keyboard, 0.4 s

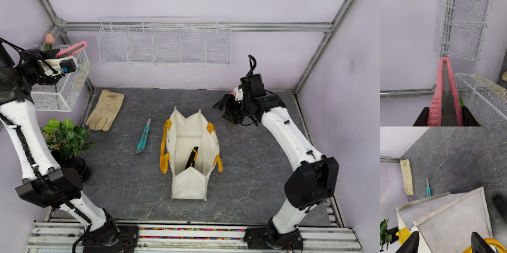R 116 677 522, -56 71 43, 68 69 -24, 56. L -412 448 560, 24 28 93, 11 95 -31, 33. Camera 921, 0 83 55, 100 0 0

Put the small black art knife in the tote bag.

R> d7 f52 w1 k9 q8 l7 x1 L> a27 f4 w4 k1 q2 j7 x33
